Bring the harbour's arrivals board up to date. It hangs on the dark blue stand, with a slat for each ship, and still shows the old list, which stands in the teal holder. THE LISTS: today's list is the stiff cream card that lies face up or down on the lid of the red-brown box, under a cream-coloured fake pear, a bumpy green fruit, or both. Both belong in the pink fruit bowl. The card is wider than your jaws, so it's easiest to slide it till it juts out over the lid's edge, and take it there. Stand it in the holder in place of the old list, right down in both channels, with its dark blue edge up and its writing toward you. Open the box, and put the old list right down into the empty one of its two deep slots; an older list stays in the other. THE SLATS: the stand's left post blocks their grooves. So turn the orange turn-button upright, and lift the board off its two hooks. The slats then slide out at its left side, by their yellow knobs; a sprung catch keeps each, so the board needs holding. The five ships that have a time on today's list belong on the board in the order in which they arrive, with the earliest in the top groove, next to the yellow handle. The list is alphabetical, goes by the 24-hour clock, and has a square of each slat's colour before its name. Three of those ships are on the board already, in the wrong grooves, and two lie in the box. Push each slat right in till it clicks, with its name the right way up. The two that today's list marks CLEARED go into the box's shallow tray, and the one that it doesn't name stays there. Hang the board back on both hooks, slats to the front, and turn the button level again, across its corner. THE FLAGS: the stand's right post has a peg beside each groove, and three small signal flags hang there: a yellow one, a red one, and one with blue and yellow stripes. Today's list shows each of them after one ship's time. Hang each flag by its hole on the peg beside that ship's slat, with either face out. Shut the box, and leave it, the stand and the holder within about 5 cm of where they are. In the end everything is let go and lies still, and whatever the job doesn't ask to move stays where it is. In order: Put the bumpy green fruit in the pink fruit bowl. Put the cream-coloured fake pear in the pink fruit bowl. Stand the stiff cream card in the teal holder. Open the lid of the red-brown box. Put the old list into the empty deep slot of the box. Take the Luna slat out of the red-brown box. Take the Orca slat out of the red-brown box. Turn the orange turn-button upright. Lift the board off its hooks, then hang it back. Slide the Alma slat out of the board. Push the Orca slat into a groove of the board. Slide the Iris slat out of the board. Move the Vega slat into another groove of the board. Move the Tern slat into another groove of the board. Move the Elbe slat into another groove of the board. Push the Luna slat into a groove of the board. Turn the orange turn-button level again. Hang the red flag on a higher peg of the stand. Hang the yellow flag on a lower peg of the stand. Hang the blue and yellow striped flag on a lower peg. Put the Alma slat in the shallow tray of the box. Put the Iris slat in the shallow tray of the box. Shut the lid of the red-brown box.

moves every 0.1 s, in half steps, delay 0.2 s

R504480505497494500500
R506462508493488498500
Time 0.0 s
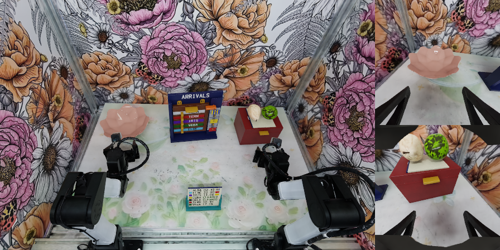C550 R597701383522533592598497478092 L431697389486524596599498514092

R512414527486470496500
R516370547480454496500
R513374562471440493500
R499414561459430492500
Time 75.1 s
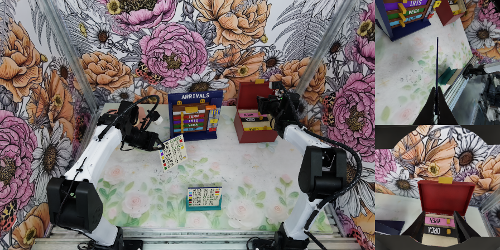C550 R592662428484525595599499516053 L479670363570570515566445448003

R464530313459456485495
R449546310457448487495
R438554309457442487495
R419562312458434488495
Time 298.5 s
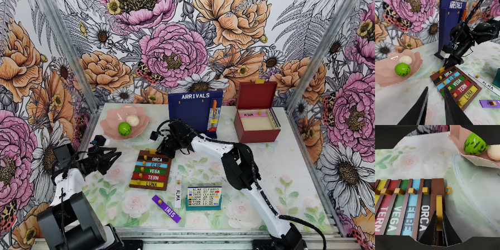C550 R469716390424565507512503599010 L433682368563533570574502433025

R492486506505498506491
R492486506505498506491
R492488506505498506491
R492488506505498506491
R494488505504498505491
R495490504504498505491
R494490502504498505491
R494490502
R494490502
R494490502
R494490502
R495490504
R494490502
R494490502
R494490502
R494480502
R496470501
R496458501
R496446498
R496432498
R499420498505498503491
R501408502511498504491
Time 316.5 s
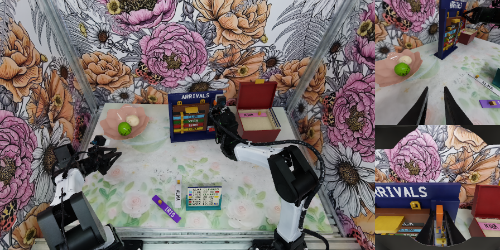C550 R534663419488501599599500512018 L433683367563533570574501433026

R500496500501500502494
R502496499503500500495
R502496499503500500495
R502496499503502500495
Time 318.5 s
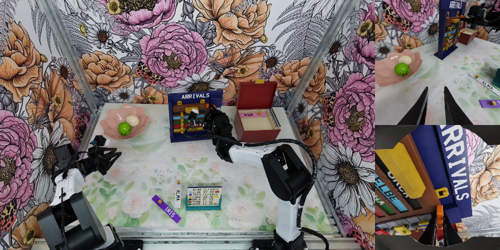C550 R531666419489501599527404504011 L433683367563533570574501433026

R496506495507498462500
R496504495505498478500
R496504495502498487500
R496502495504498492500
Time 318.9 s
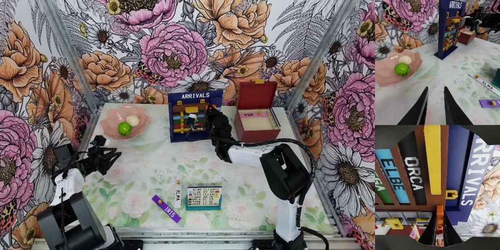C550 R531667419489501599501400502011 L433683367563533570574501433026

R496502495504498492500
R496502495504498492500
R497502497504498492500
R499502498502498493500
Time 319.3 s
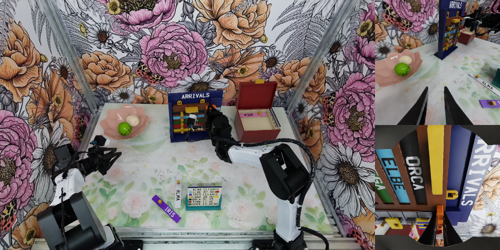C550 R531667419489501599500400501011 L433683367563533570574501433026

R497502500501498492500
R496502498499498493500
R496502498499498493500
R497502500500498494500
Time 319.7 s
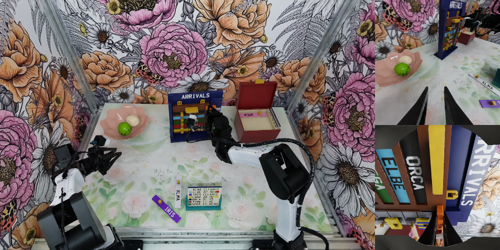C550 R531667418489500599500400500011 L433683367563533570574501433026

R497502500500498494514
R497502500500498494513
R500502500498500504508
R506504500496502511500
R506504500496504514500
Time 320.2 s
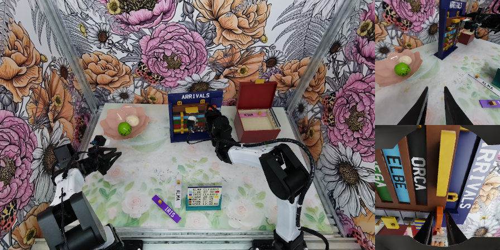C550 R530666418486500599491400498024 L433683367563533570574501433026

R506506500496504514500
R507506489496504514500
R506504479496502514500
R509504461496502511500
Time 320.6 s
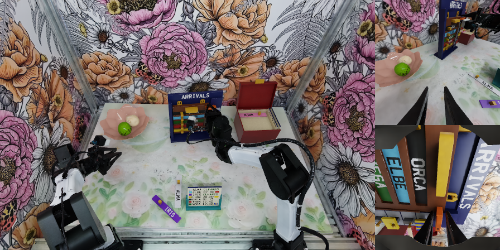C550 R530666418486500599493400499024 L433683367563533570574501433026

R508490448499502511500
R510504444495502525526
R513518450493504538526
R519530473492506565514
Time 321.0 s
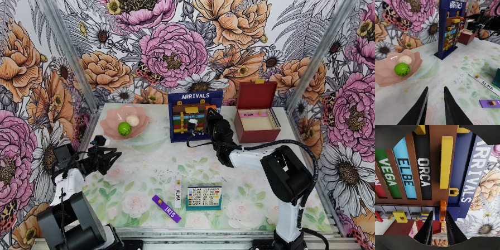C550 R531669414486501599498400501030 L433683367563533570574501433026

R525532489493508587500
R524534501493510603500
R522554505490508608500
R524574506485508609500
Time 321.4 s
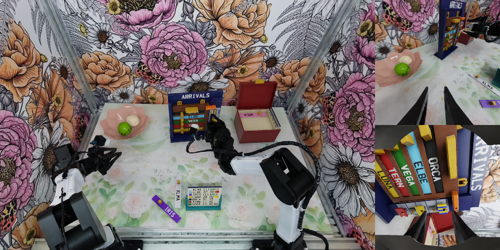C550 R532676409487504599524403507049 L433683367563533570574501433026

R526576506484508611500
R524568506486508614500
R521562506488506615500
R518562506489506614500
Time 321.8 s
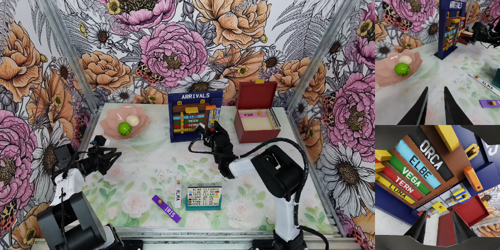C550 R535689409489508599567427513049 L433683367563533570574501433026

R518562506488504613500
R513558510491504597500
R509554516493502582500
R503538521497502555500
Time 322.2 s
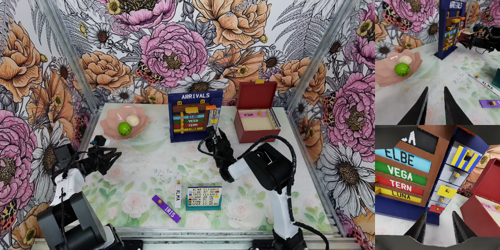C550 R537701410490510599594469513049 L433683367563533570574501433026

R498522525500500537500
R494496524505500525500
R493484516507500518500
R496486511506500510500
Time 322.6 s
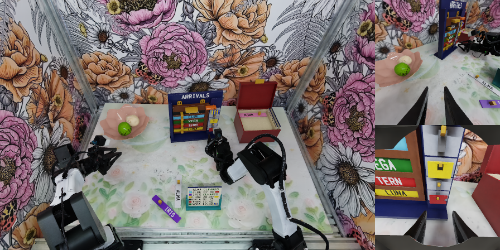C550 R538711412489513599599494511049 L433683367563533570574501433026

R498492507504500507500
R498494507
R498494507
R500496506
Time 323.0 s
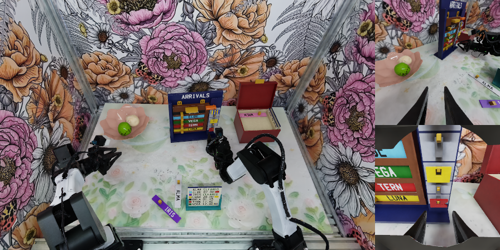C550 R538709413489510599599499511049 L433683367563533570574501433026

R501496504
hold
hold
hold
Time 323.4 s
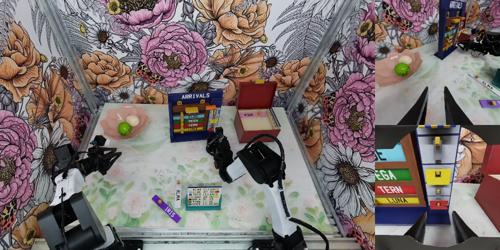C550 R538709414489509599599500511049 L433683367563533570574501433026

hold
R496500508
R495498515
R494500518
R496504517
R496512514495500494500
R496514514495500494500
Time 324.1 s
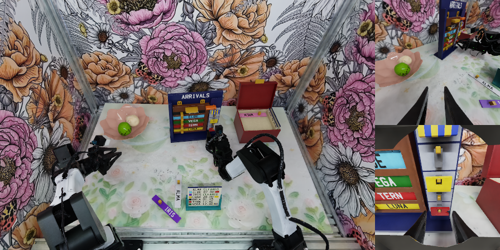C550 R537707416489507599599502511049 L433683367563533570574501433026

R498514513495500494500
R499516514495500494500
R502516509495500494500
R501516504495500494500
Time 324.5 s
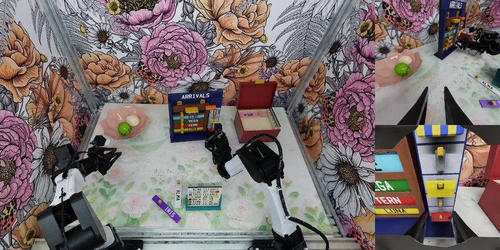C550 R536706419489506599599502511049 L433683367563533570574501433026

R500514500495500494500
R499514498495500494500
R499512498495500494500
R499512498495500494500
R499510498496500495500
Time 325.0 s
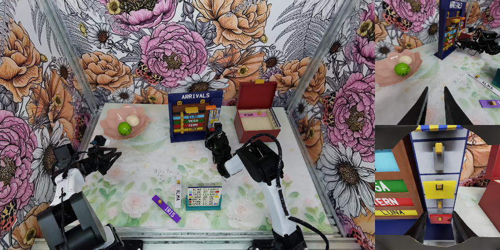C550 R536707420489507599599502511049 L433683367563533570574501433026

R499506498
hold
hold
hold
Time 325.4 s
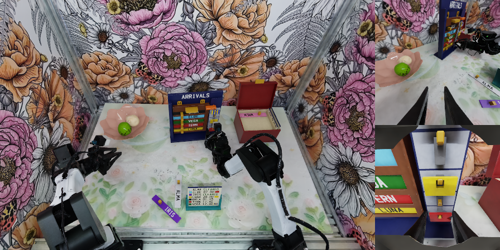C550 R536708420489509599599500511049 L433683367563533570574501433026

hold
R500500500500500500495
R500498500500500500495
R500498500500500500492
R500498500500500500492
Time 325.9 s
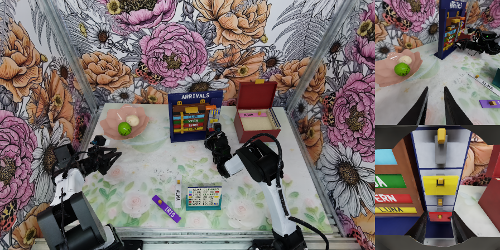C550 R536709420489509599599500511046 L433683367563533570574501433026

R500498500500500500492
R500498500500500500492
R500498500500500500492
R500498500500500500495
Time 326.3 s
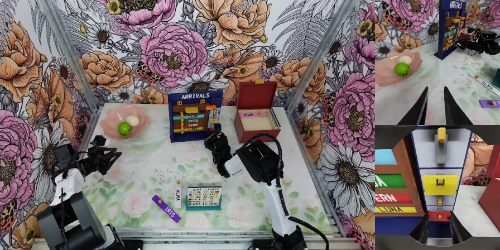C550 R536709420489509599599500511038 L433683367563533570574501433026

R500498500500500500495
R500494500500500500506
R500490500
R500486500
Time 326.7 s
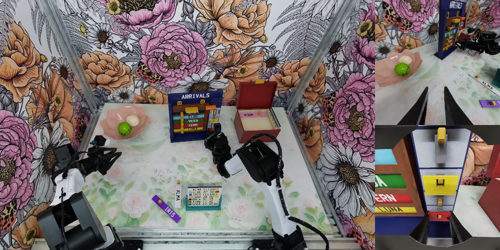C550 R536709420489509599599500511037 L433683367563533570574501433026

R500482500
R500482500
R500482500
R500482500
R500482500
R500482500
R500482500
R500484500
R500488500
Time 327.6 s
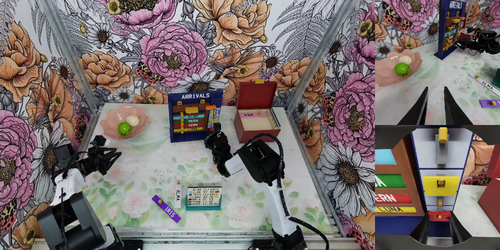C550 R536708420489511599599499511037 L433683367563533570574501433026

R500492500
R499492498
R500492500
R500494500
R500494500
R500496500
R500494500
R500496500
R500496500
R500496500
R500496500
R500496500
hold
R500496500
R498496491
R499496483
R500494479
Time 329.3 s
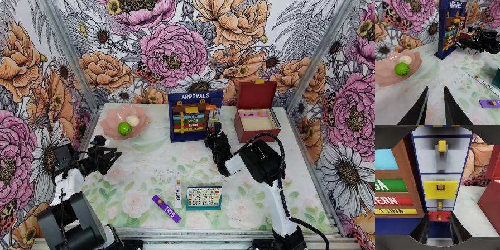C550 R536707420489510599599499511037 L433683367563533570574501433026

R499494474
R498494473
R499502472
R502500475493500498500
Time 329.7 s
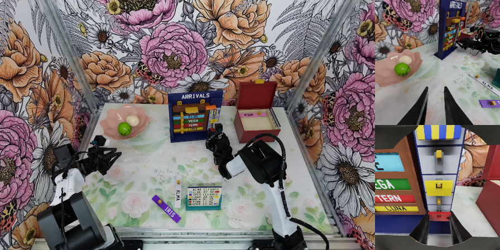C550 R537706417489508599599500511037 L433683367563533570574501433026

R503490479492502496500
R501458486492502496500
R499438490490502495500
R499446490486502493500
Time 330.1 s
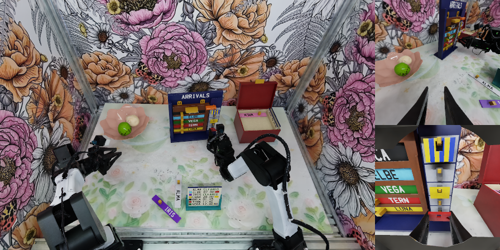C550 R537701414488505599599501512037 L433683367563533570574501433026

R501464492484504490500
R502502499478504487500
R501526504476504487500
R499530511478504487500
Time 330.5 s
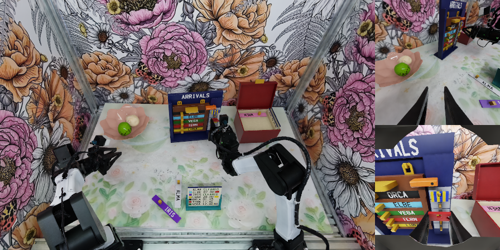C550 R537682412488499599599504512037 L433683367563533570574501433026

R500522516481504490500
R498516520486504493500
R500516521488504495500
R500520521489502493500
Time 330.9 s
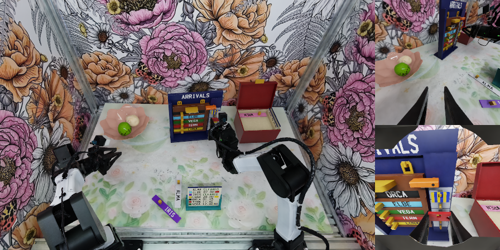C550 R537682413488504599599502512037 L433683367563533570574501433026

R500528521486502493500
R500534518486502493500
R500538516485502492500
R499544511485502492500
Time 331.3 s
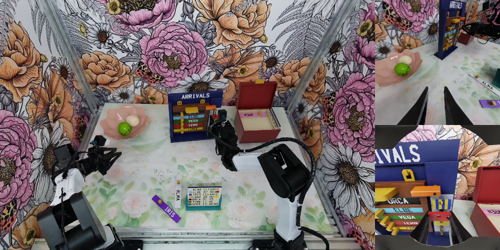C550 R536679415488502599599503512037 L433683367563533570574501433026

R501546510485502492500
R501544510485502492500
R501546510485502492500
R499544508485502492500
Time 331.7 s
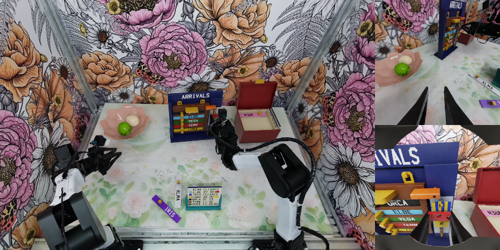C550 R536678415488502599599502512037 L433683367563533570574501433026

R501542507486500493500
R503532503490500495500
R503516500
hold
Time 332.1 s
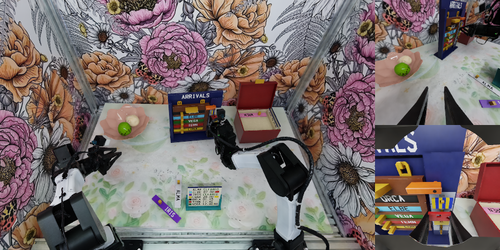C550 R536682416489508599599500511037 L433683367563533570574501433026

R497496500
R497496500
R497496500
R497496500
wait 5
R501498502
R503498503
R503500503
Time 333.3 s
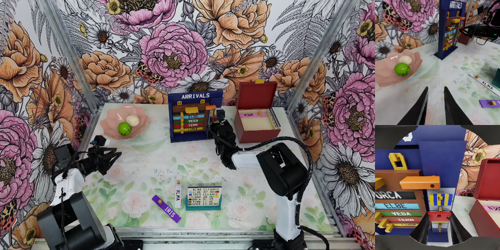C550 R536684417489510599599499511037 L433683367563533570574501433026

R504502505
R504502505
R504502505
R504500505
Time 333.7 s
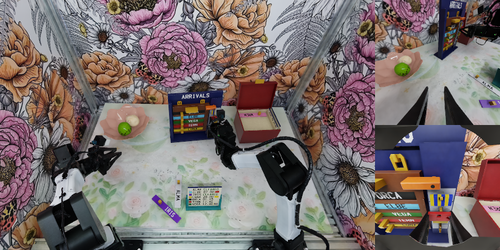C550 R536684417489509599599500511037 L433683367563533570574501433026

R503498503
R504498502
hold
hold
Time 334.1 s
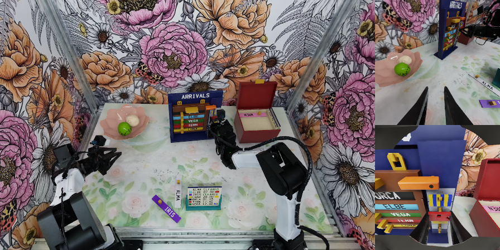C550 R537684417489509599599500511037 L433683367563533570574501433026

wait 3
R500500503
R498500504
R500500506
R498502507
R500504506
R500504503
R500504500
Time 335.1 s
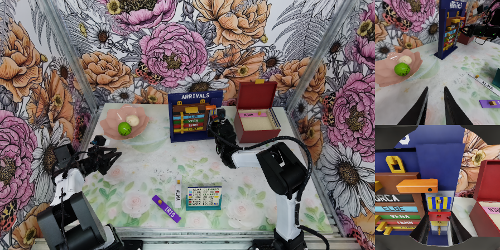C550 R537683418489508599599500511037 L433683367563533570574501433026

R500506500
R500506500
R500504500
R500504500
hold
R500504503
R501504504
R500502506
R500502506
R498502507
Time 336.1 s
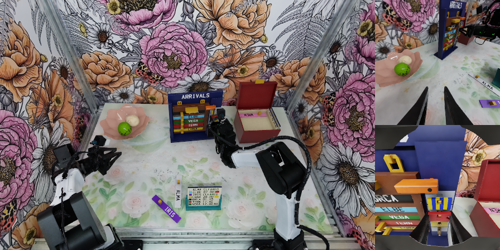C550 R537684419489509599599500511037 L433683367563533570574501433026

R498502507
R500504506
hold
hold
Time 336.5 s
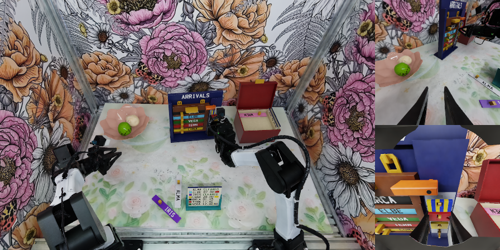C550 R537684420489509599599500511037 L433683367563533570574501433026

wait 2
R497502500
R494504500
R494504500500500500514
R494504500500498500513
R496504498500498500508
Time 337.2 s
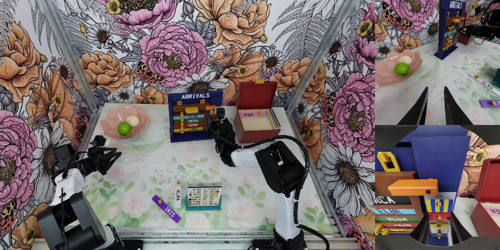C550 R537684420489509599599500511039 L433683367563533570574501433026

R496500498
R496500498
R497498497
R500498487
R502498477
R504502465
R507502452
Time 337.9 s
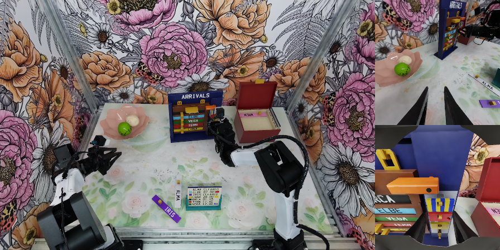C550 R536685420489509599599500511050 L433683367563533570574501433026

R503508461
R501506473505500503500
R504504489507502505500
R506514492505504503500
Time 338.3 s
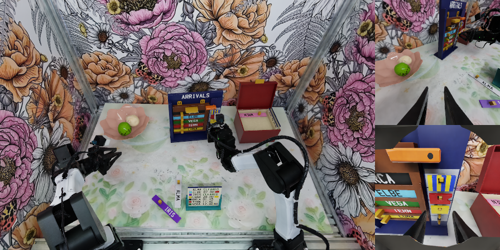C550 R537691415488513598599498513050 L433683367563533570574501433026

R506520492
R508522491
R507514489
R507508489
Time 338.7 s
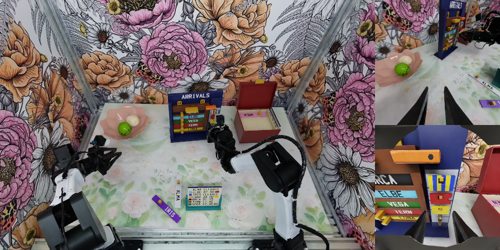C550 R537692415487510599599499513050 L433683367563533570574501433026

R507510489
R507512489
R504510492
R502504496
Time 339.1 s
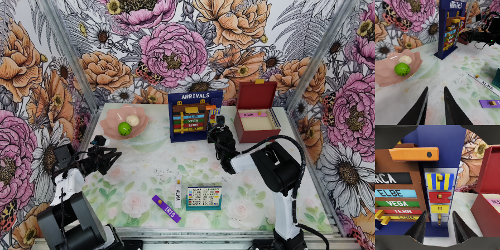C550 R537692415488510599599499512050 L433683367563533570574501433026

hold
hold
hold
hold
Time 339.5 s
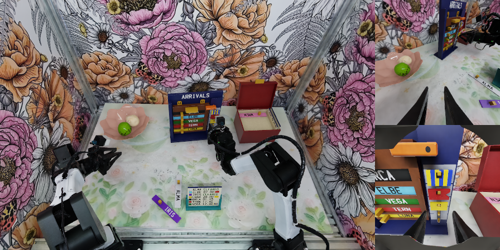C550 R537693414489510599599499511050 L433683367563533570574501433026

hold
R496500508
R495498515501498502500
R496498517
R494490524
R494482526505498503500
R492478528505498503500
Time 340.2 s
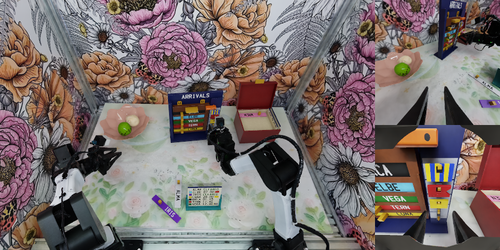C550 R537695414489511599599499511050 L433683367563533570574501433026

R492484525
R494488526
R495490522
R499492517
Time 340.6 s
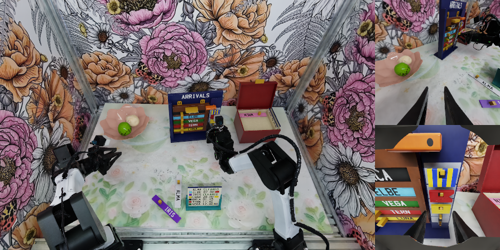C550 R536694417489509599599499511050 L433683367563533570574501433026

R500494513
R500494513
R500494513
R500494513
R501494510
